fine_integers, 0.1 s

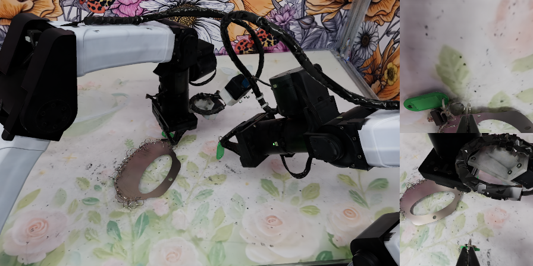R 245 -107 101, 49 64 -59, 69 -70 -18, 2. L 328 4 32, -5 9 -99, -91 -41 1, 3. Camera -137 -39 512, 71 -3 -71, -6 -100 -2
24545,-10670,10139,-22892,-8266,-10470,231,32835,373,3185,-25902,16773,1443,262

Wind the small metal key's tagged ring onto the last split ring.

24554,-10674,10151,-22884,-8290,-10479,0,32883,338,2971,-25947,16804,1330,1526
